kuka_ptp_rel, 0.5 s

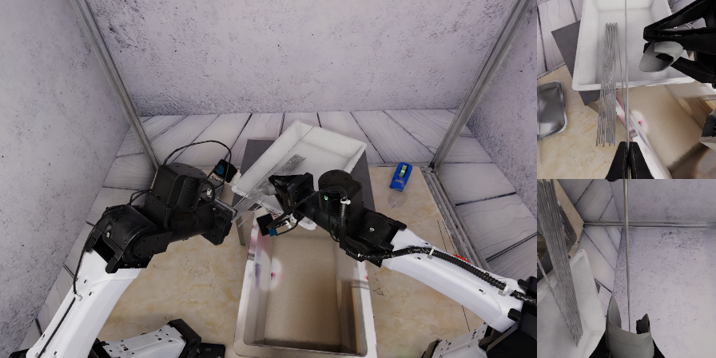R joints 56 86 81 -4 4 -89, 292 87 384, 64 75 -16, 10 12 99, 21. L joints -32 60 92 -73 0 0, 211 176 374, 64 -40 -66, -52 -85 0, 2. Camera -150 43 883, 67 9 -74, 9 -100 -4

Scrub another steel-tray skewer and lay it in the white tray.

R: PTP_REL {A1 -0.16, A2 -0.06, A3 -0.11, A4 0.31, A5 -0.44, A6 -0.16}
R: GRIP(18.0)
L: PTP_REL {A1 -0.17, A2 0.02, A3 0.11, A4 -0.11, A5 -0.11, A6 -0.12}
L: GRIP(0.0)
